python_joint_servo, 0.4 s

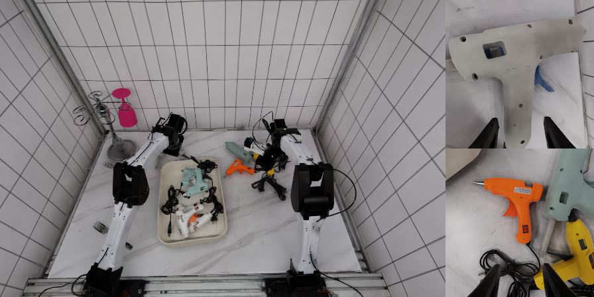R joints 3 121 101 -57 -21 -55, 454 -222 90, 19 37 -91, 87 -49 -2, 47. L joints -18 152 142 -56 -14 -90, 589 164 46, 46 11 -88, 86 -27 42, 51. Camera -134 -61 891, 65 0 -76, -1 -100 -1
right.servo_j([0.046, 2.110, 1.771, -0.997, -0.369, -0.959])
right.gripper.move(0.047)
left.servo_j([-0.312, 2.646, 2.484, -0.971, -0.247, -1.570])
left.gripper.move(0.051)

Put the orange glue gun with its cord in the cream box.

right.gripper.move(0.048)
left.servo_j([-0.310, 2.411, 2.273, -0.861, -0.248, -1.544])
left.gripper.move(0.052)
